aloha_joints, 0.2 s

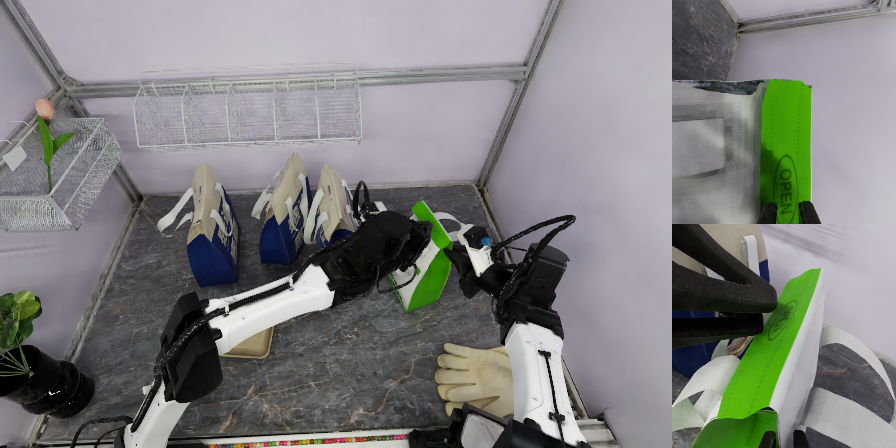R joints -26 61 38 -5 -54 -35, 323 -316 227, 83 49 -27, 54 -82 19, 8. L joints -62 128 117 -5 -14 -86, 354 -260 268, 65 -70 -28, 10 -29 95, 14. Camera -88 -67 824, 64 -1 -77, -4 -100 -2
[-1.077, 2.232, 2.047, -0.085, -0.250, -1.497, 0.14, -0.462, 1.060, 0.664, -0.088, -0.951, -0.612, 0.08]

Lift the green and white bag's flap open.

[-1.071, 2.160, 1.913, 0.051, -0.247, -1.514, 0.41, -0.462, 1.060, 0.664, -0.089, -0.952, -0.612, 0.07]
